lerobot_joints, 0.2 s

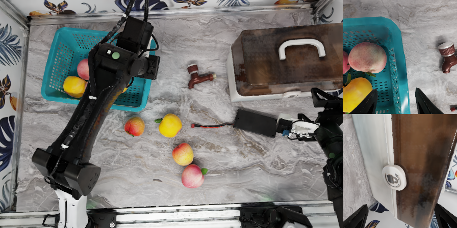R joints -20 63 39 -11 -17 -101, 337 -377 182, 83 0 -56, 56 -1 83, 93. L joints -26 135 132 -66 -3 -10, 494 81 136, 34 -11 -93, -25 -97 2, 56. Camera 218 -2 787, 18 1 -98, -4 -100 -2
{"right_j1.pos": -20.4, "right_j2.pos": 62.6, "right_j3.pos": 39.4, "right_j4.pos": -11.3, "right_j5.pos": -17.3, "right_j6.pos": -101.2, "right_grip.pos": 100, "left_j1.pos": -25.5, "left_j2.pos": 135.1, "left_j3.pos": 132.4, "left_j4.pos": -65.6, "left_j5.pos": -2.7, "left_j6.pos": -10.2, "left_grip.pos": 60}

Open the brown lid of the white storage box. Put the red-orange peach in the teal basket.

{"right_j1.pos": -19.3, "right_j2.pos": 62.8, "right_j3.pos": 41.3, "right_j4.pos": -18.9, "right_j5.pos": -16.4, "right_j6.pos": -103.9, "right_grip.pos": 100, "left_j1.pos": -26.4, "left_j2.pos": 136.2, "left_j3.pos": 135.0, "left_j4.pos": -69.8, "left_j5.pos": -5.3, "left_j6.pos": -14.5, "left_grip.pos": 60}
